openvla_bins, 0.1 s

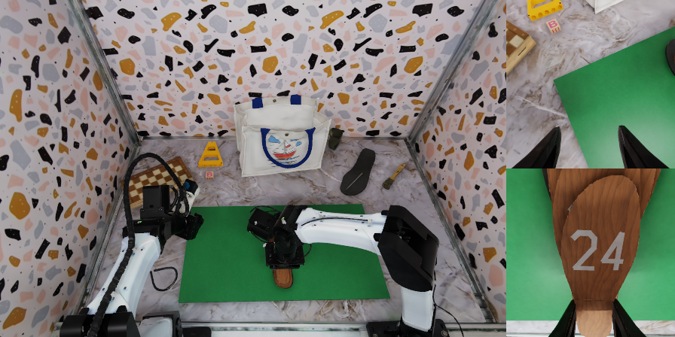R 84 281 848, 0 65 76, 100 -2 1, 34. L -177 144 849, 26 3 97, 92 30 -26, 56. Camera 883, -1 -64 -77

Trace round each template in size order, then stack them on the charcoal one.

128 128 128 129 128 128 142 128 128 128 128 128 128 158
